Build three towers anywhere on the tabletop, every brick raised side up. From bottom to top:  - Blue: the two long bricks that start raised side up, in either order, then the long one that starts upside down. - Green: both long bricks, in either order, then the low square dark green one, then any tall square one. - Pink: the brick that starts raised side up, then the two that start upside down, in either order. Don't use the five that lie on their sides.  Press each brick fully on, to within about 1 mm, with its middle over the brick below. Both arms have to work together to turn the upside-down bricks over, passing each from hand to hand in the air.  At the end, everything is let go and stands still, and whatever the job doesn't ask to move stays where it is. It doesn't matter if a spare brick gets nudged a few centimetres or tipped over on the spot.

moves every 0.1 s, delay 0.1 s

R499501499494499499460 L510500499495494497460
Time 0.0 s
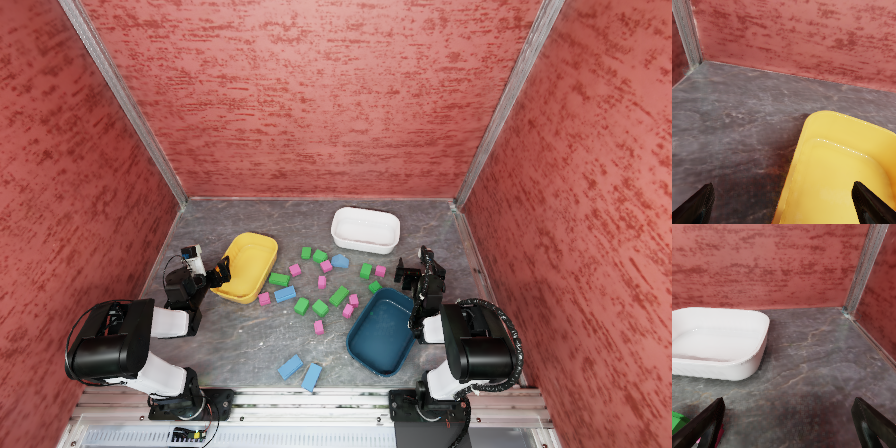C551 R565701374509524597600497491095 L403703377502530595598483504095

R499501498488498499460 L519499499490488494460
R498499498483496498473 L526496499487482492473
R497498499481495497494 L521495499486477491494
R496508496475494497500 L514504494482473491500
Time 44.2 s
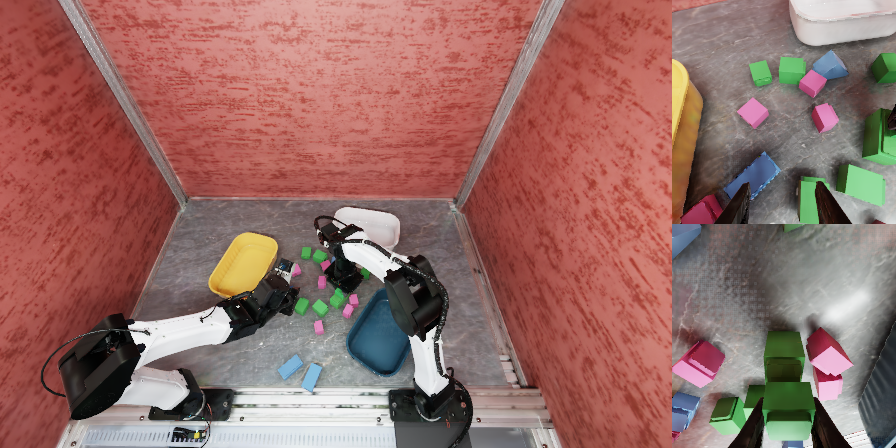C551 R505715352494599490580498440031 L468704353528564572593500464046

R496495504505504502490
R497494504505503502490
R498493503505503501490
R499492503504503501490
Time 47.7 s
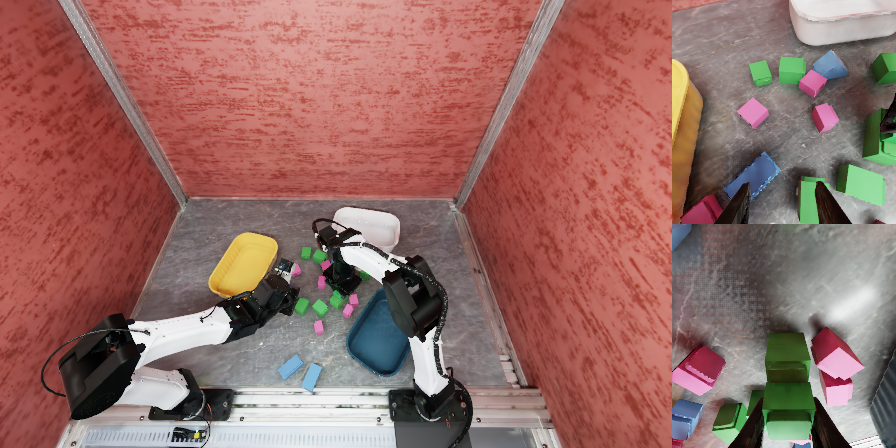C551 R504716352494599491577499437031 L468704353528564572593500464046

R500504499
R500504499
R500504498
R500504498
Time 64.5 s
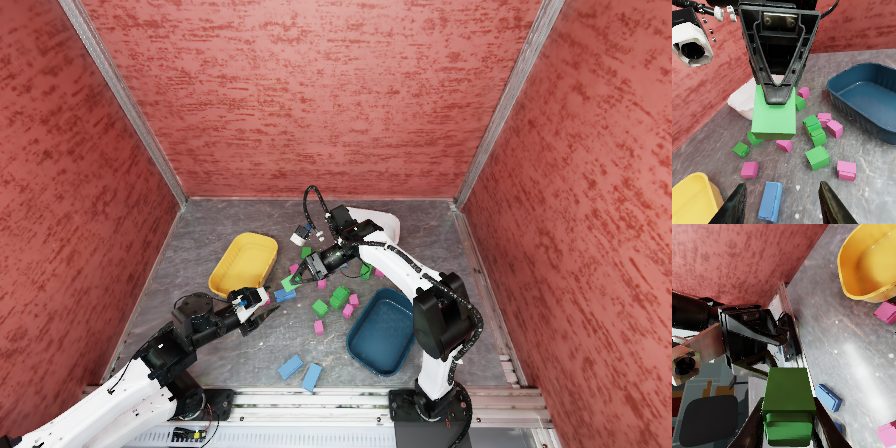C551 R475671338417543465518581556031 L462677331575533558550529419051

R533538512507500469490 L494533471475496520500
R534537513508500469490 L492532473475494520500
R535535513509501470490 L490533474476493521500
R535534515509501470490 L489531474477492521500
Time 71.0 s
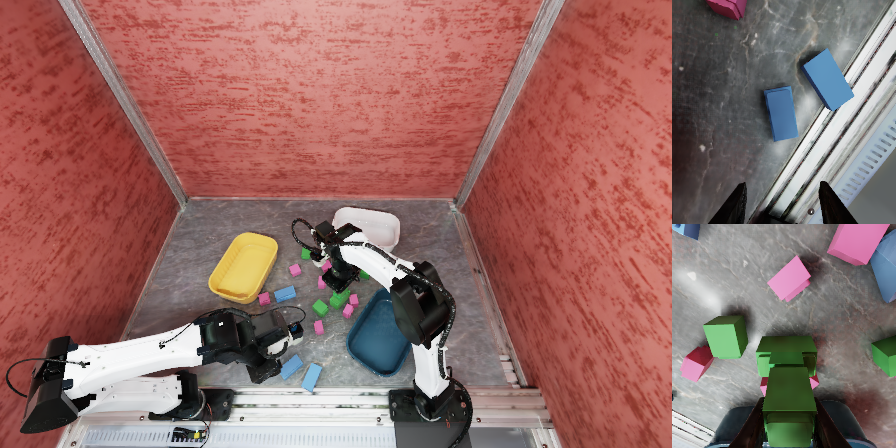C551 R506707352499600499565501576031 L462704299523597504551491415051

R500518477490498499490
R500521474488493499490
R501523472487487499490
R501520475488494499490
R501519477489501499490
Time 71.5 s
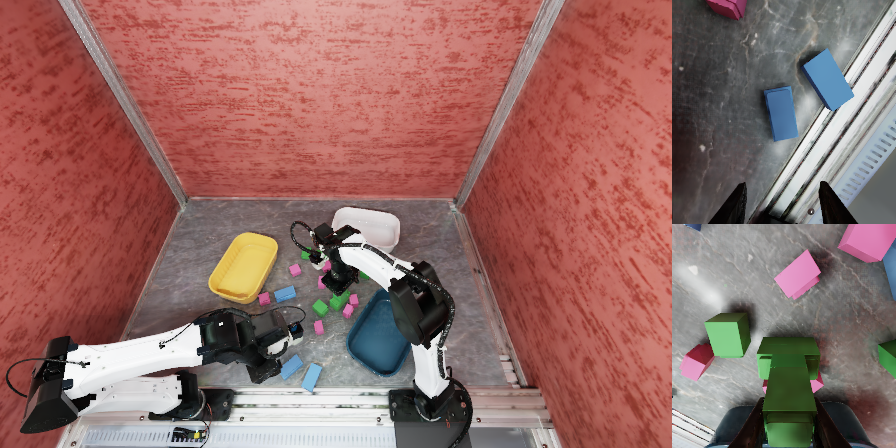C551 R505709351500600498562502578031 L462704299523597504551491415051

R501519476489508498490
R501519476489513498490
R501520476489506499490
R502520477489496499490
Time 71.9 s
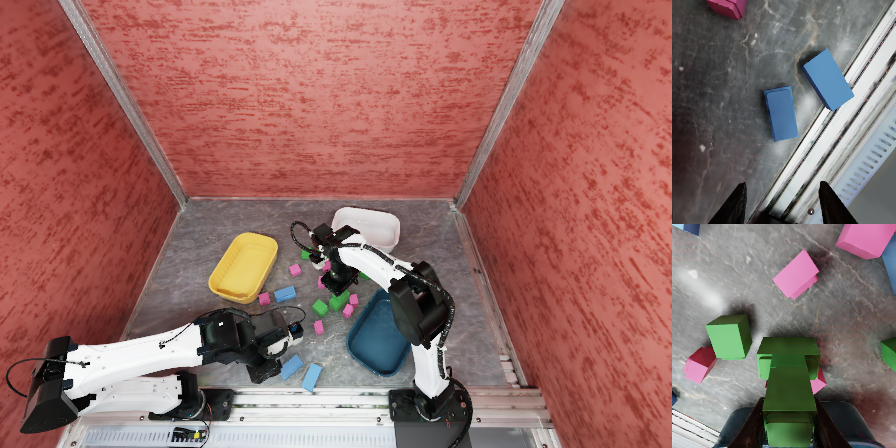C551 R505709351500600498567502574031 L462704299523597504551491415051

R503520478489488500490
R503520478489483500490
R502521477489490499490
R502521477489499499490
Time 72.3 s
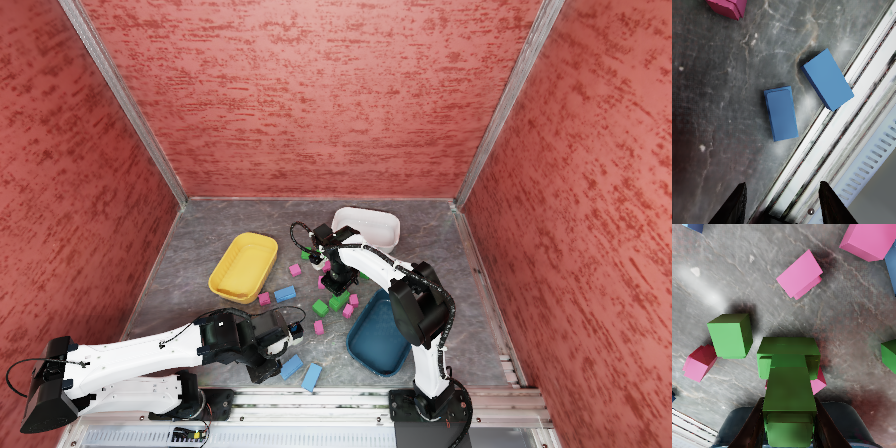C551 R505709351499600498563502578031 L462704299523597504551491415051

R506523481490502497490
R510526485492502495490
R512527487493502493490
R513528489495502492490
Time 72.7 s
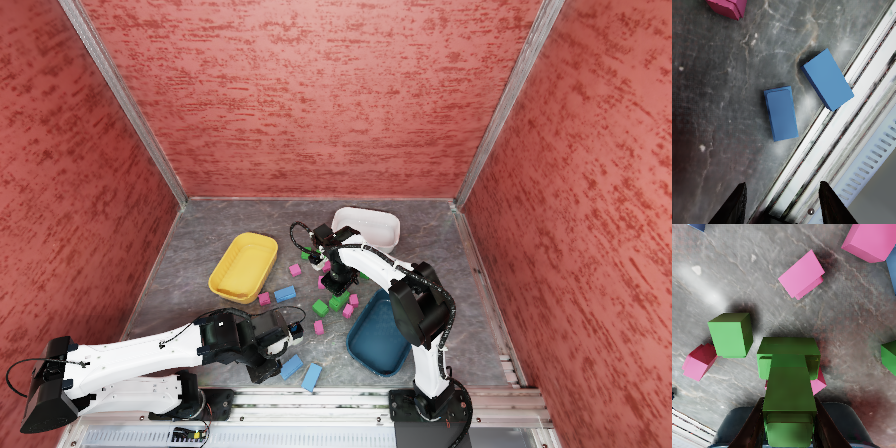C551 R505709351499600498563502577031 L462704299523597504551491415051

R513528489495502491490
R513528488495502491490
R507514496498502497490
R502499505502501502490
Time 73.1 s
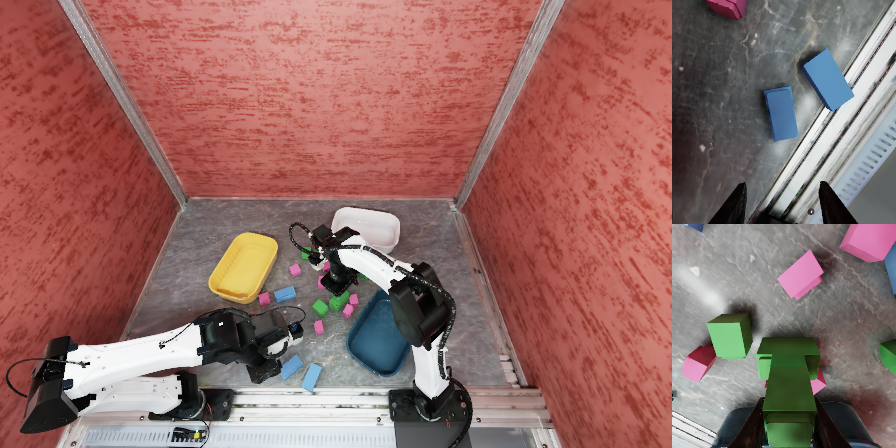C551 R505709350500600499564500577031 L462704299523597504551491415051

R501500504
R501500504
R501501504
R501501504
R501501504
R501501504
R501501504
R501501504
R507511495499501499490
R513522486497501497490
R515527482496501496490
R515528482494501495490
R515530483492501493490
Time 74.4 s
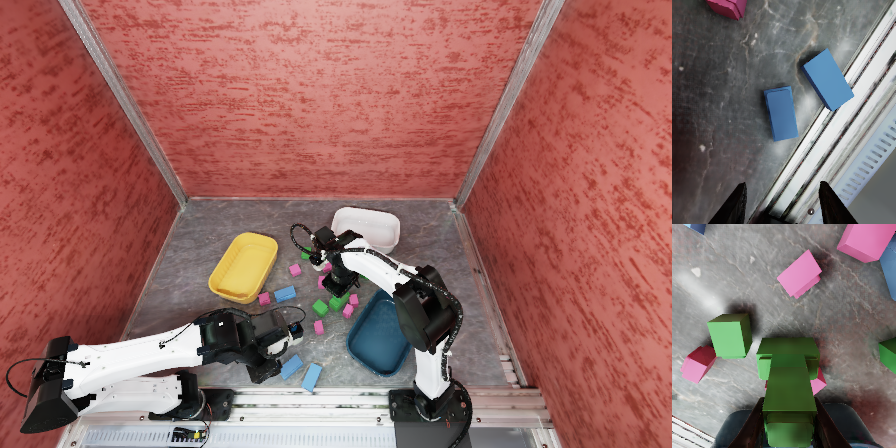C551 R505709350498600503564500577031 L462704299523597504551491415051

R509518491494501495490
R503507499496501497490
R501504501497501498490
R501498502497500498523
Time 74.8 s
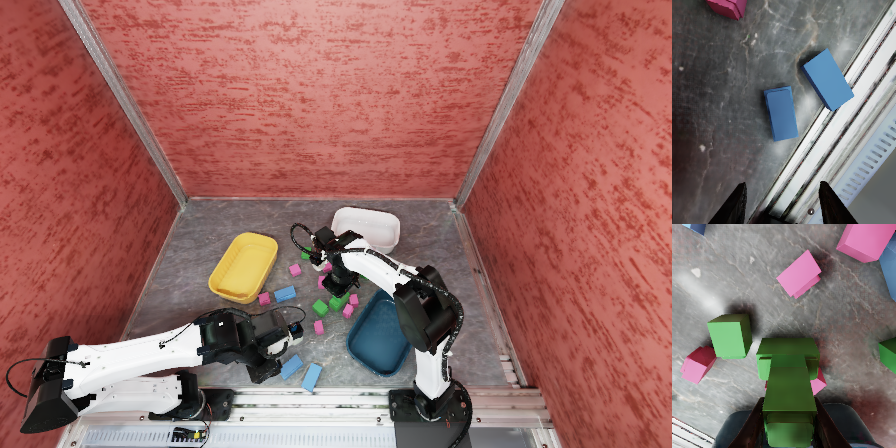C551 R505709350499600501564500576031 L462704299523597504551491415051

R500491502498499498523
R500491501498499499523
R500488500
R502489499
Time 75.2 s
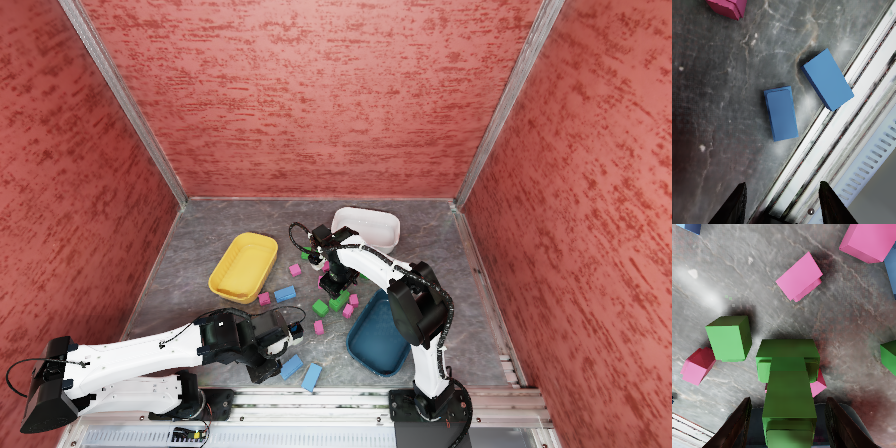C551 R505709351501600499564501576055 L462704299523597504551491415051

R502491499
R501491500
R500491501
R500477501 L504505502499498503500
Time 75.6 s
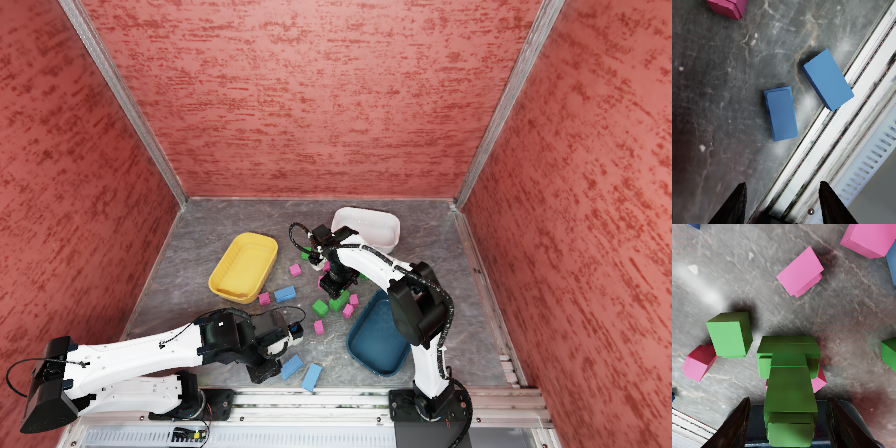C551 R505708350501600498565501576055 L462704299523597504551491415051

R500463502502500501500 L508509504498495507500
R501462501 L510509504498495507500
R509461505505505500500 L512507505499494507500
R518463508507509499500 L511506506500493506500
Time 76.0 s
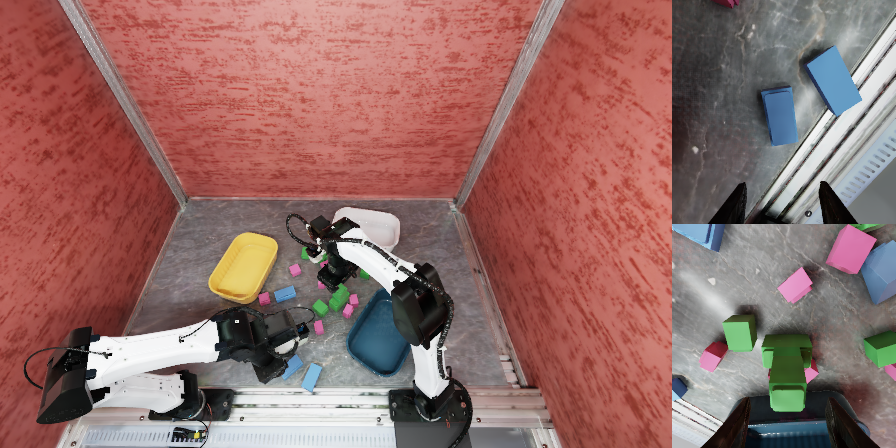C551 R503699352500600500565500576055 L464708299516599501555492417051

R522460514509512498500 L511507507500493507500
R525461520511514499490 L508509506499492508500
R525467521511514499490 L507508506500493507500
R525475519510512499494 L505507505500494507500
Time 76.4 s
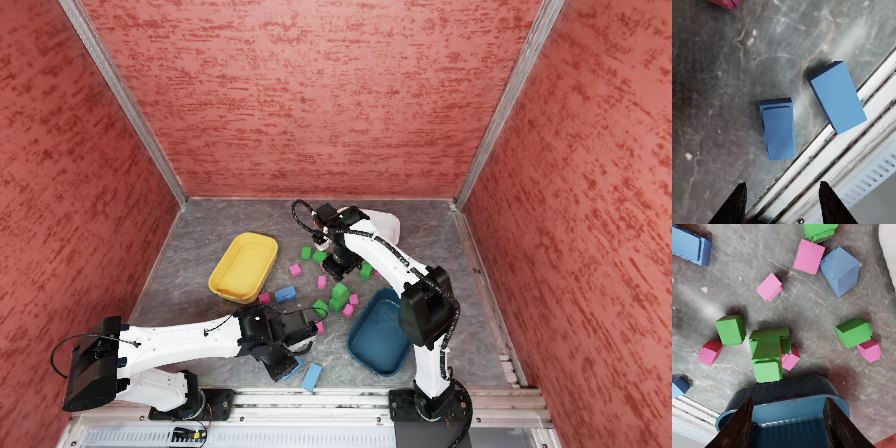C551 R508691357500600507571495570049 L467710300509600499560494420051

R521478517509511499500 L503506504500495506500
R516481514508508499500 L501504503500496506500
R512481512508507500500 L498505502500496505500
R511483511507506500500 L497505502501497504500
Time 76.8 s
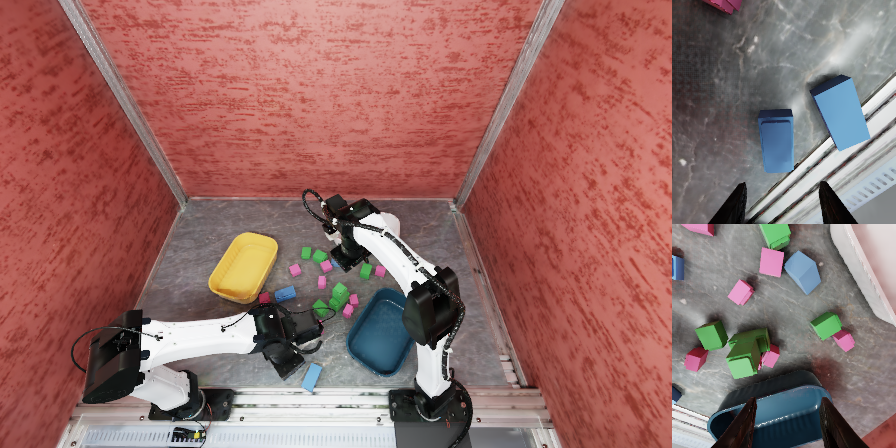C551 R513687361503599512577490563046 L470713301505600498563496422051

R511484510506506500500 L496505501501498504500
R510485510506506501500 L496506501501498504500
R510486509506506501500 L496506501501498504500
R510488509506505500500 L496506502501498504500
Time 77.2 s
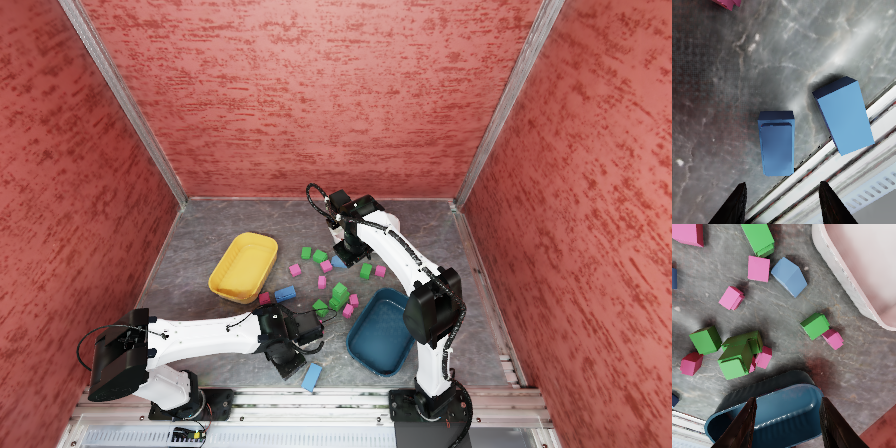C551 R515684364504599515579488560046 L470714301503600498564497424051

R509487509506505500500 L496506502501499504500
R507487508506504501500 L496505501501499503500
R505488506505504501500 L496503501
R504490504505503501500 L496502501
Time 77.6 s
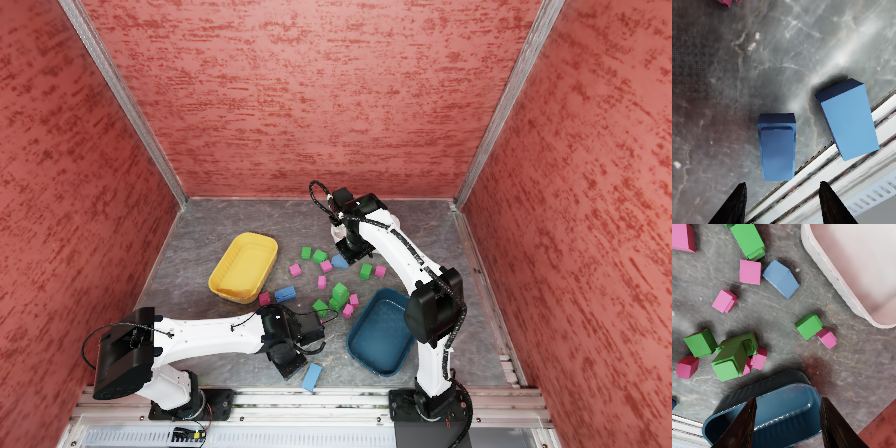C551 R517683365504599517581487558046 L470715301502600498565497424051

R504490504505503501500 L495502501
R504491504504502501500 L495502501501499503500
R503491504504502501500 L495502500
R503491503504502501500 L496502500
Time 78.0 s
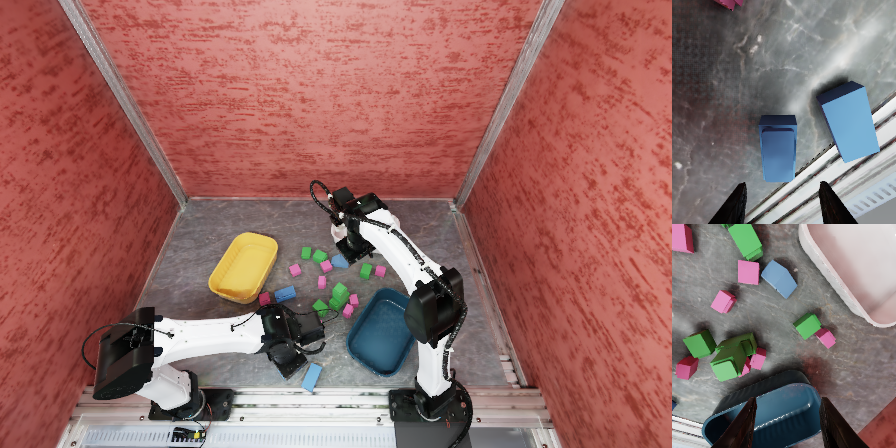C551 R517683365505598517581486557046 L470715302502600499565498424051

R502493503504502501500 L497502500
R500496503 L497501500
R499499503 L497501499
R499503502 L498501499
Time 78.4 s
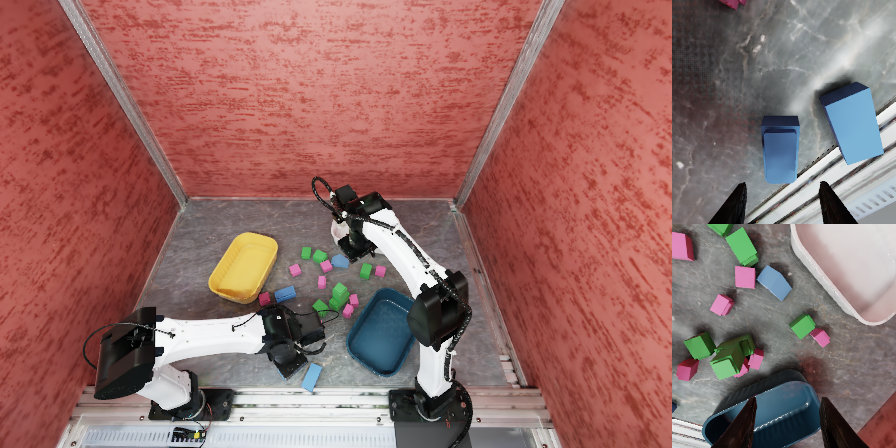C551 R518680366504598521582485555046 L470715302501600499566499425051

R499503502 L498501499
R499503501 L498500499
R500504500 L498500499
R500504500
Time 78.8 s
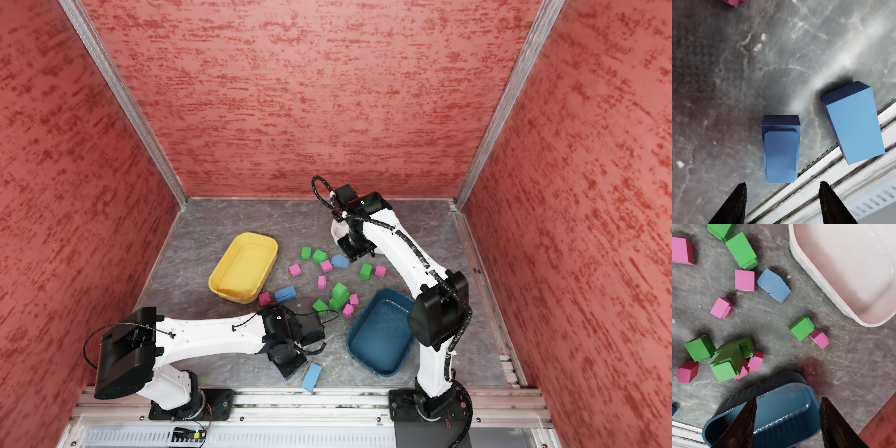C551 R518680366504598522582485554046 L470716302500600499566499425051

R500504500
R500504499
R500504499
R501504499
R500503499
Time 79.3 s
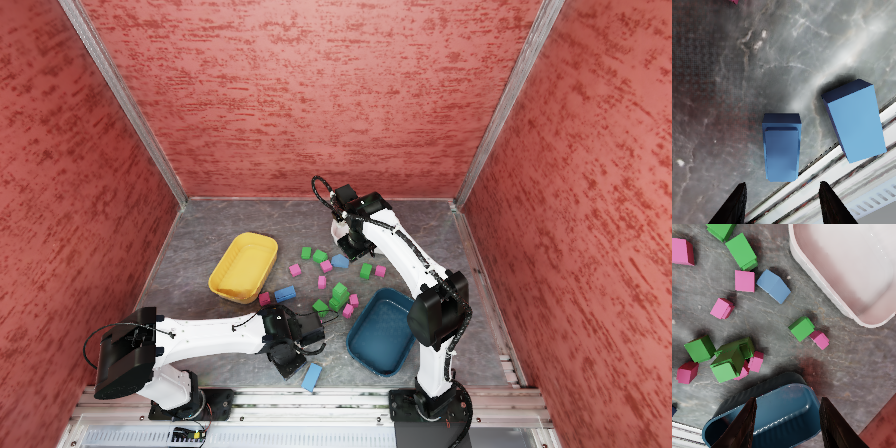C551 R518680366504598522582485554046 L469716302500600499566499425051

R500502499
hold
hold
L500509500
L499517500
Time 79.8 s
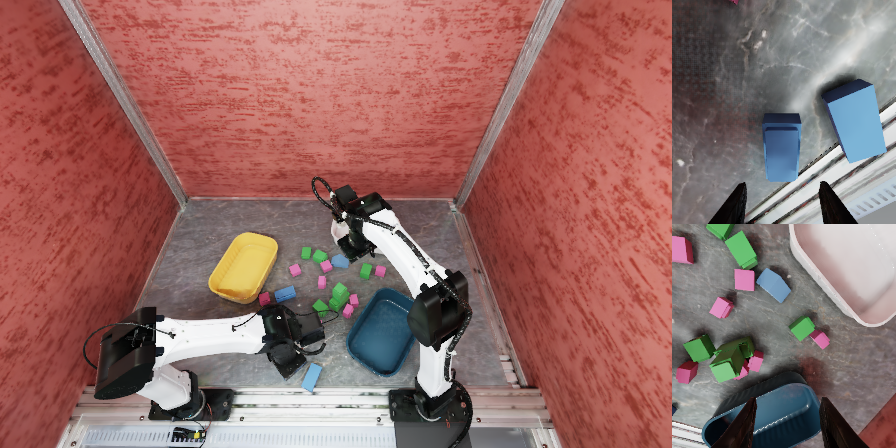C551 R518681366504598521582485555046 L469716302500600499566499425051

L500521501
L504519503
L509514504501500497500
L510511504501500497500
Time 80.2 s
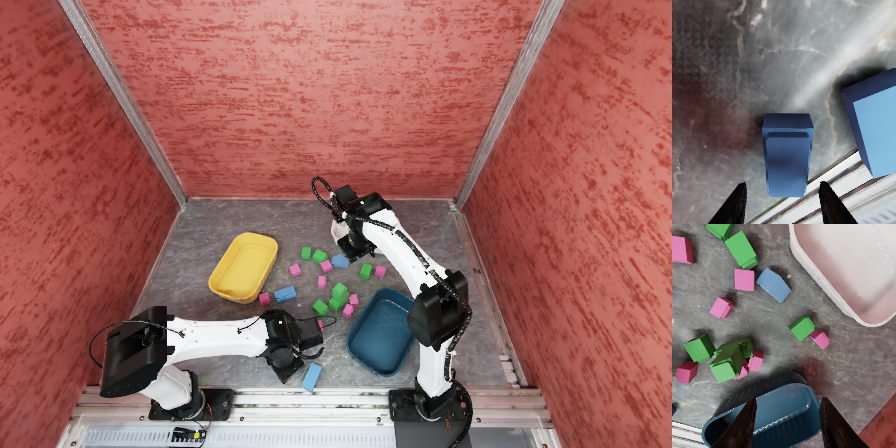C551 R518681366504598521582485555046 L467722301497600498566501425051

L508510504501500497500
L506508503
L506508503
L506508503
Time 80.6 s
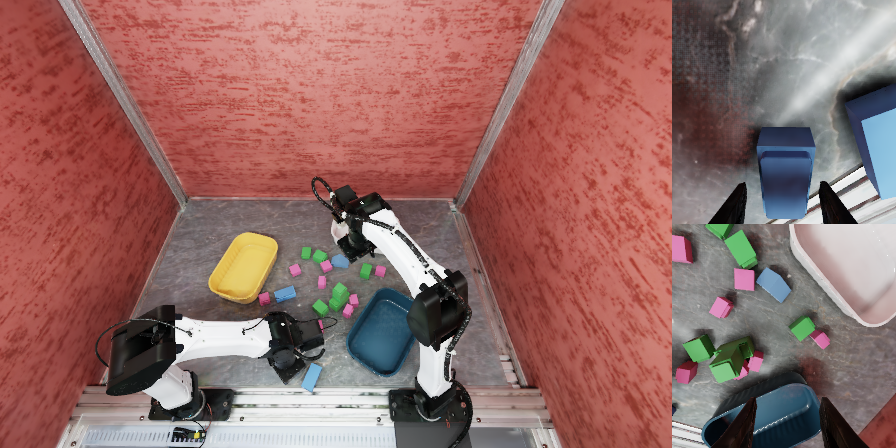C551 R518681366504598521582485555046 L467725301497600498566500425051

L506508503
L505506503
L505503503
L505501503
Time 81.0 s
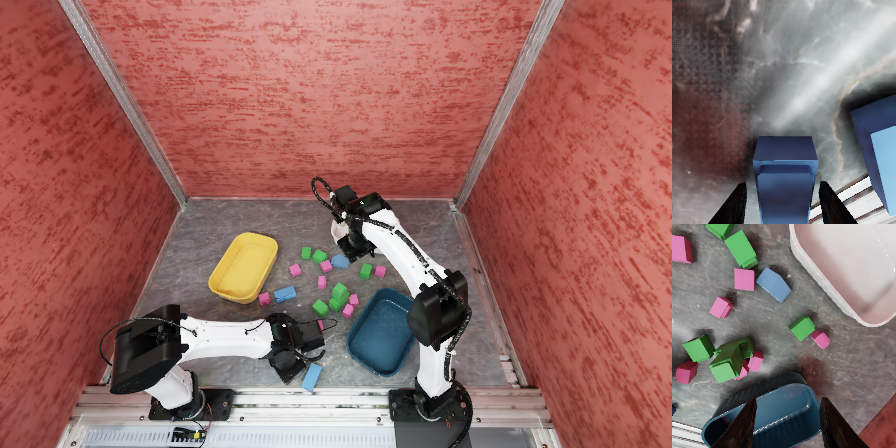C551 R518681366504598521582485555046 L468727301498600498566500425051

L504501503
L504501502
L504501502
L503501502
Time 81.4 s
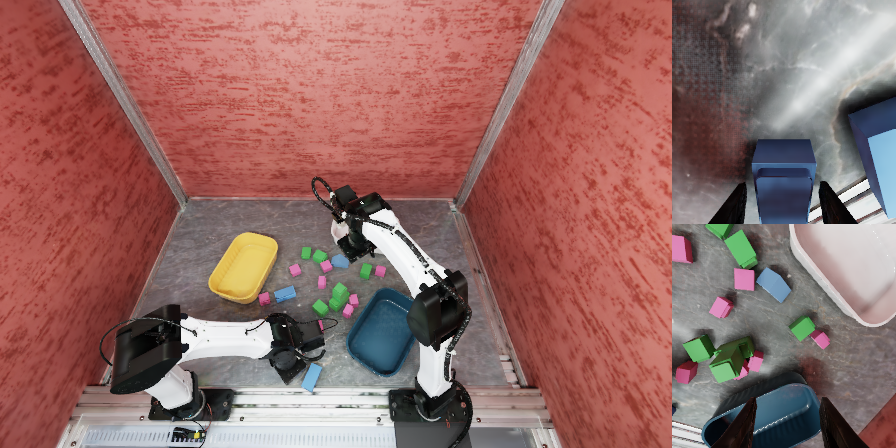C551 R518681366504598521582485555046 L468727301499600499566500425051

L502501501
hold
hold
hold
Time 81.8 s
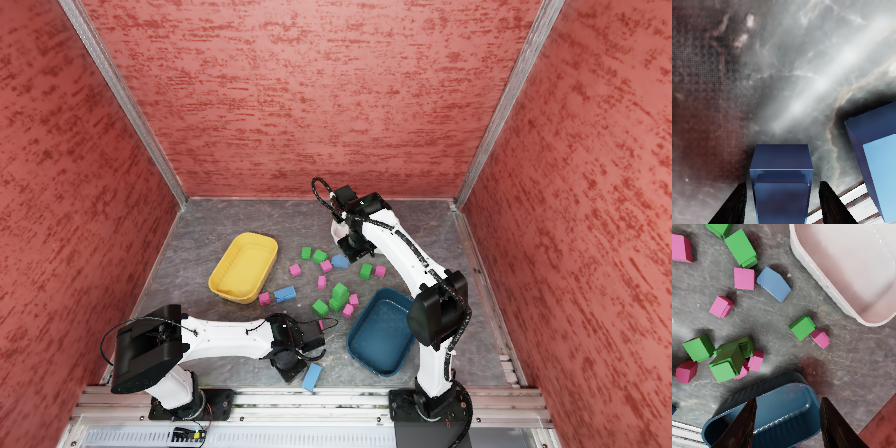C551 R518681366504598521582485555046 L469727302499600499566500425051

hold
L500500500500500500460
L500500500500500500460
L500500500500500500468
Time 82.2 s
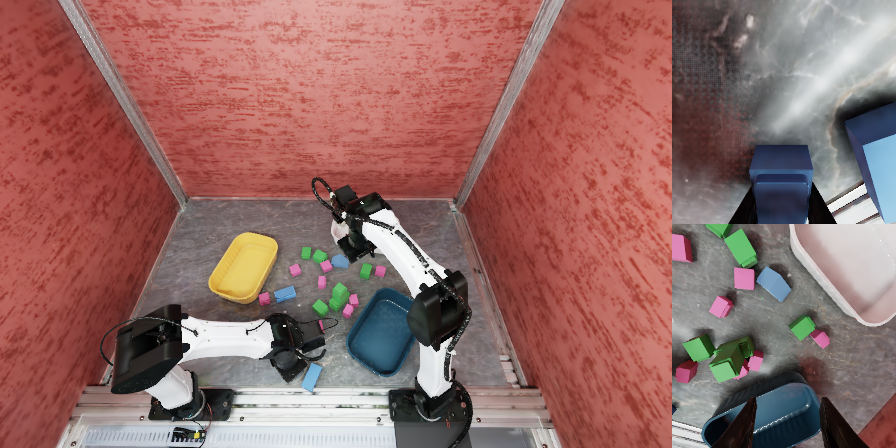C551 R518681366504598521582485555046 L469727302499600499566500425032

L500500500499500500470
L500500500500500500470
L500500500500501500470
L500482501
L499464503
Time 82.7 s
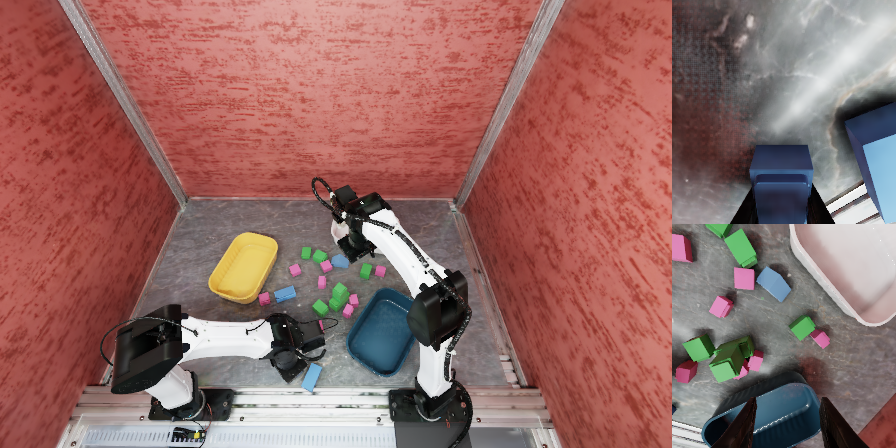C551 R518681366504598521582485555046 L469727301499600499566500424031

L498459516500504500490
L497460530501506498490
L492469537501507499490
L489479538500510501490
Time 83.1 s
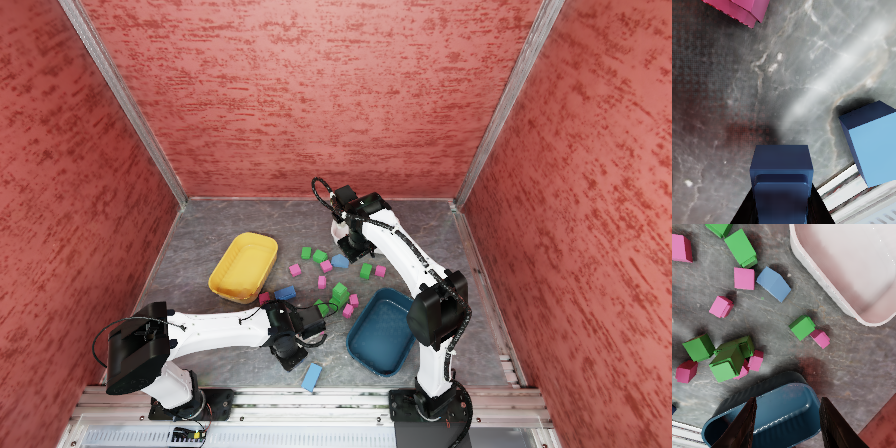C551 R518681366504598521582485555046 L469718308500600499565499424031

L491484540501512501490
L492489542501512500490
L494493529500510501490
L495493529501511501490
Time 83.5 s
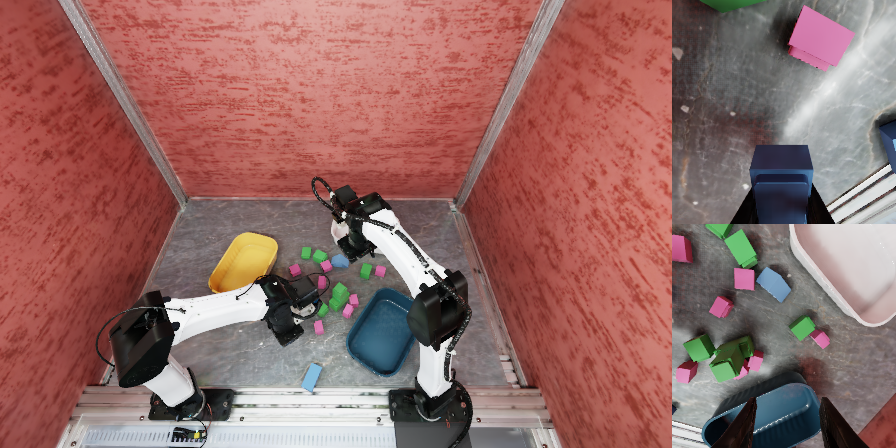C551 R518681366504598521582485555046 L466715321500600499560499420031

L496492534501511500490
L496491542502511499490
L496492533502508499490
L497492531502509500490
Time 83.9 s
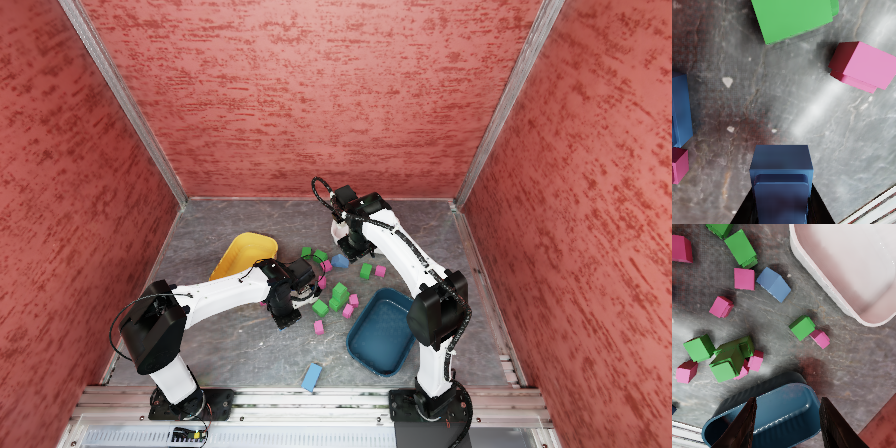C551 R518681366504598521582485555046 L465714332501600500555499416031

L497492533501510500490
L496491543502511500490
L495492534501508500490
L495495529501508500490
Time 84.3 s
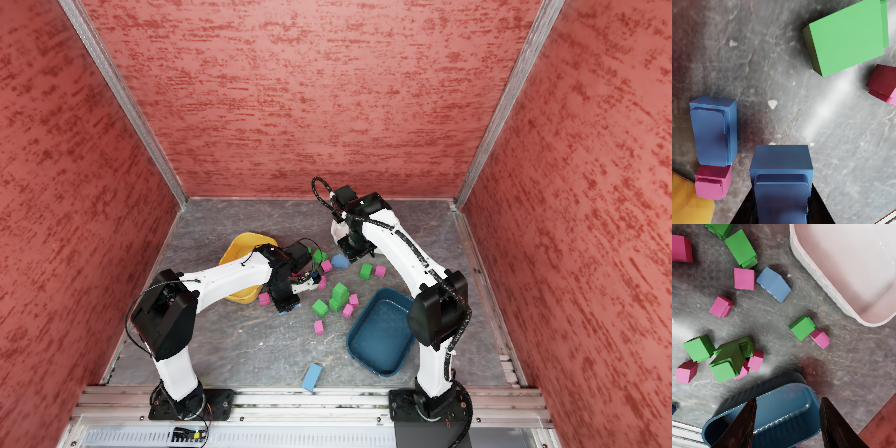C551 R518681366504598521582485555046 L463713346501600501548500413031

L495497525501508500490
L496498527501508500490
L495497527501507500490
L497496522501506499490
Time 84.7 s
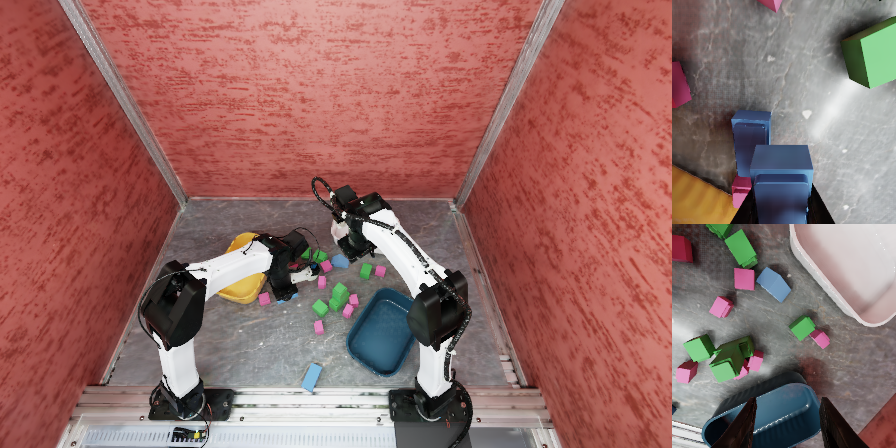C551 R518681366504598521582485555046 L462714352501600501543500410031

L498499514501505499490
L498501509501504500490
L499503507
L499505507
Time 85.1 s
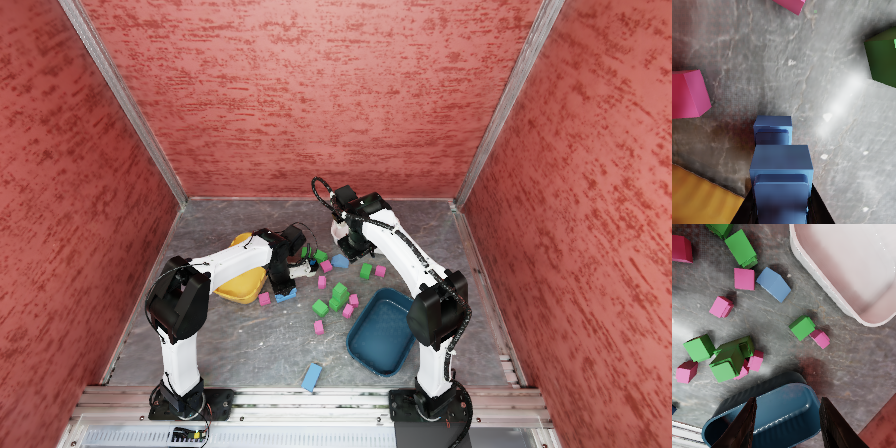C551 R518681366504598521582485555046 L461716355500600500539500408031

L499505507
L498506507
L498506506
L499505505
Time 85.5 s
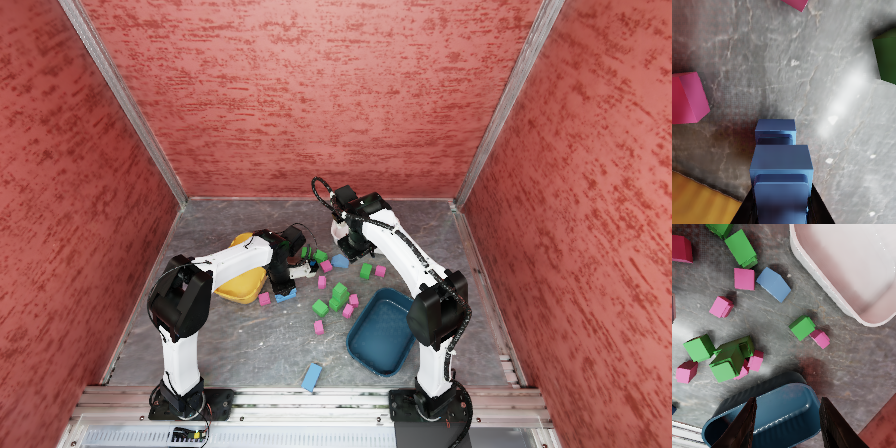C551 R518681366504598521582485555046 L460717356500600500538500408031

L500502504
L500500504
L499499503
L499500503
